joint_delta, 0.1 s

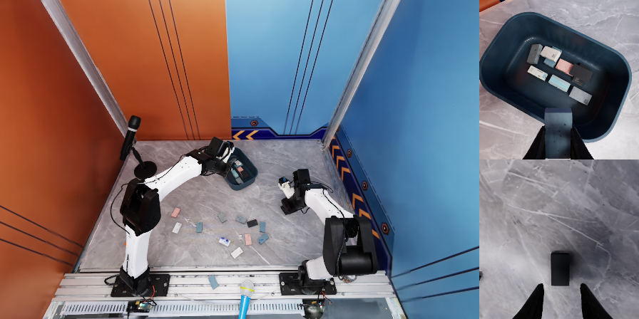R joints 2 84 48 -38 -7 -23, 292 -278 53, 28 13 -95, 42 -91 1, 38. L joints -35 120 103 -39 -1 -4, 445 1 133, 48 -30 -82, -51 -86 1, 23. Camera -126 -61 874, 64 0 -76, -1 -100 -1

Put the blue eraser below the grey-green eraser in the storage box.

R500502494510490499501 L557644698518597616488
